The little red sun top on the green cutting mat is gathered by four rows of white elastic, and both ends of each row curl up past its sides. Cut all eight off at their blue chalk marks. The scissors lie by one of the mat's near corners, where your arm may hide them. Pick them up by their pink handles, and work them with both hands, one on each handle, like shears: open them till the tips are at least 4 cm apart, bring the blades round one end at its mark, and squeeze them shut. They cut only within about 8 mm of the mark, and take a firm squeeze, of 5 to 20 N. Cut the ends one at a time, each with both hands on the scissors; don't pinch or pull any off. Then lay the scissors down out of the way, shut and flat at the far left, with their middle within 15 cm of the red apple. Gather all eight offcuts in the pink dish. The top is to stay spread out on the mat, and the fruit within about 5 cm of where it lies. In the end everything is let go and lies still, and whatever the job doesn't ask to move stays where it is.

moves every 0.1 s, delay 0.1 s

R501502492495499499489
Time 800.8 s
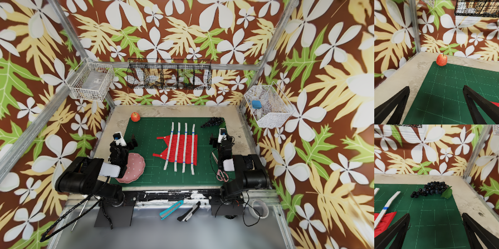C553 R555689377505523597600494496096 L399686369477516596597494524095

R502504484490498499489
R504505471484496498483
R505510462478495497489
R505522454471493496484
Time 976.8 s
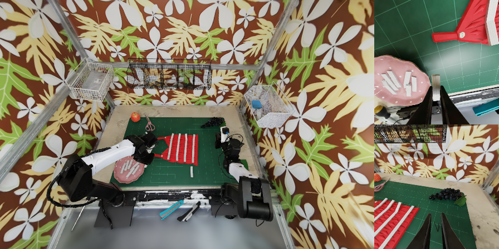C553 R549678372475521594597500526020 L437700330499600500596501473012

L457507504501507499490
L462508504502507498490
L474506503503507498490
L481508503503507498490
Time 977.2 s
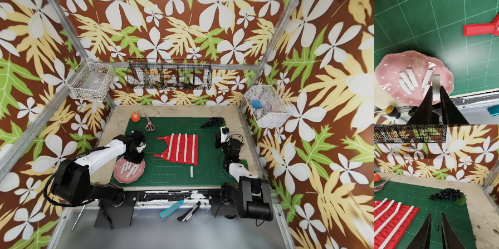C553 R549678372475521594597500526020 L423703331498600498596502473012

L486509504504507498490
L487511503503505498490
L488511503503504498490
L491509504503504498490
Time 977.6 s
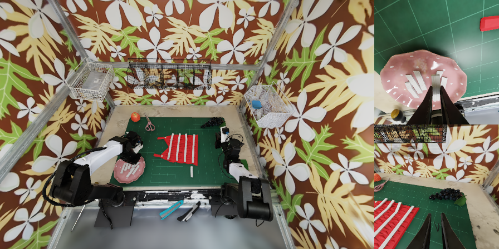C553 R549678372475521594597500526020 L418706331498600499595502469012

L493508503503503498490
L493508502502503498490
L493508501502502498490
L493509500
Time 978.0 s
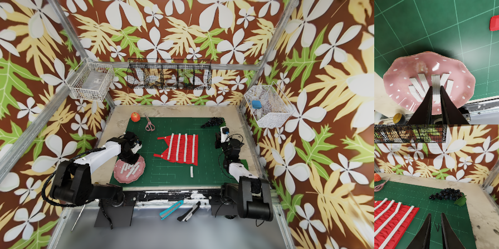C553 R549678372475521594597500526020 L415708332498600501595502468012

L495508500
L497506500
L499504500
L500504499
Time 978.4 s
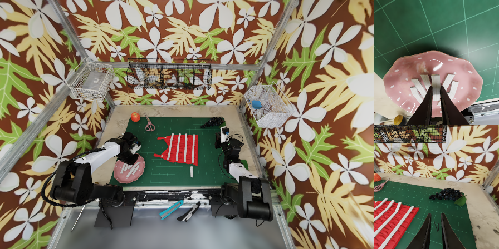C553 R549678372475521594597500526020 L413709332498600501595502468012

L500504498
L500504498
hold
hold
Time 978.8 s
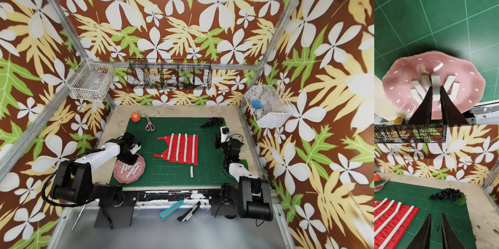C553 R549678372475521594597500526020 L413710332499600501594502467012

hold
hold
hold
L501498500
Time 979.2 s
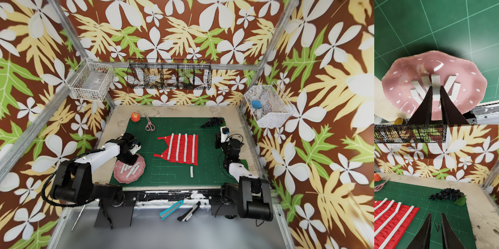C553 R549678372475521594597500526020 L413710332499600501594502466012

hold
hold
hold
hold
hold
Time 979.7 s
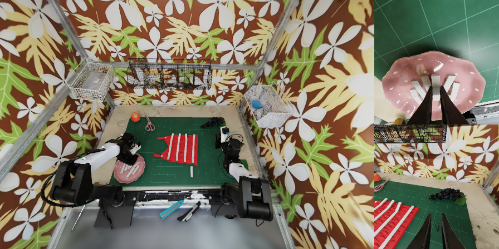C553 R549678372475521594597500526020 L413710332500600502594501467012

hold
L500500501500500500515
L500500501500500500515
L500500501500500500513
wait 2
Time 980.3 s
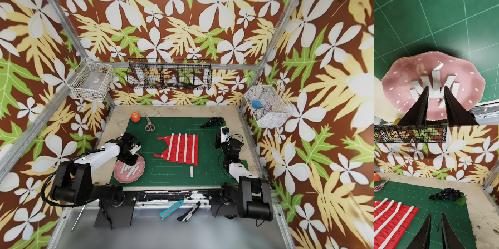C553 R549678372475521594597500526020 L413710332500600502594501467026

hold
L507488500
L513477499500498500500
L525471498500496500500
L534471495500494500500
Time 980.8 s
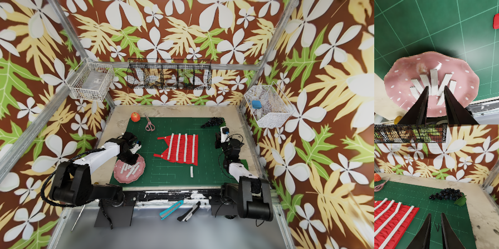C553 R549678372475521594597500526020 L416705333500600503594501466026

L538476490498492500500
L524485489497492501500
L525488491497490501511
L529490491497490502511
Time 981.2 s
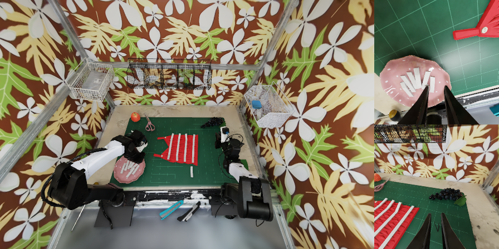C553 R549678372475521594597500526020 L427700332501600504594500467028

L539490492498491502506
L527494494498492502500
L526496494498490502500
L529497493498490502500
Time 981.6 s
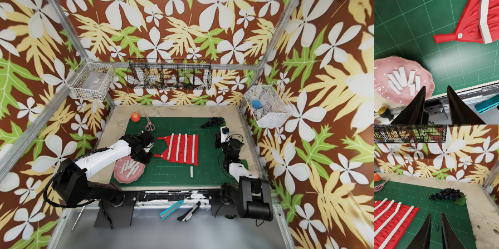C553 R549678372475521594597500526020 L438697330502600503596499471037

L540496493498491502500
L529498496499492502500
L528499496499491502500
L530500495499491503500
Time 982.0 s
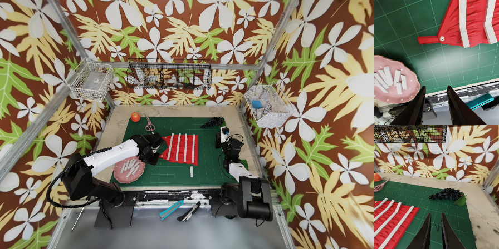C553 R549678372475521594597500526020 L449695328502600502597498477037

L540500494499492503500
L529501496499493502500
L527502496499492503500
L530503495499492503500
